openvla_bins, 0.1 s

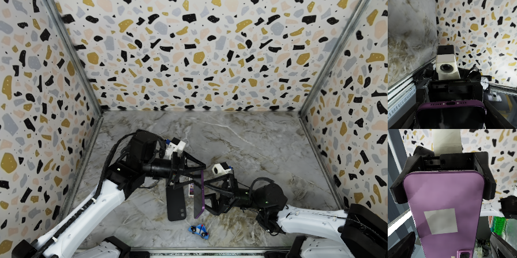R 28 185 628, -96 -20 -21, -29 69 67, 92. L 10 134 661, 96 16 24, 29 -65 -71, 72. Camera 889, 1 -65 -76

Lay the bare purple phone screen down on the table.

128 128 128 128 128 128 255 128 128 128 128 128 128 168
